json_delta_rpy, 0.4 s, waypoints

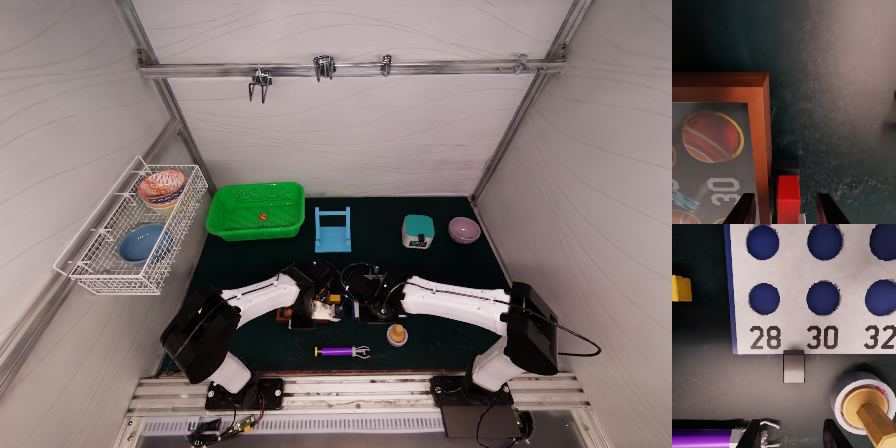R 183 -53 104, 25 1 -97, -1 -100 -1, 37. L 187 149 43, 1 -1 -100, -100 2 -1, 34. Camera -129 57 874, 65 0 -76, -1 -100 -1

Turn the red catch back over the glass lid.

{"right": {"position": {"x": -0.9, "y": 0.3, "z": 0.9}, "rotation": {"roll": 0.2, "pitch": 0.0, "yaw": -0.5}, "grip": 0.41}, "left": {"position": {"x": -0.9, "y": 0.6, "z": 0.0}, "rotation": {"roll": 0.1, "pitch": 0.1, "yaw": -0.1}, "grip": 0.23}}
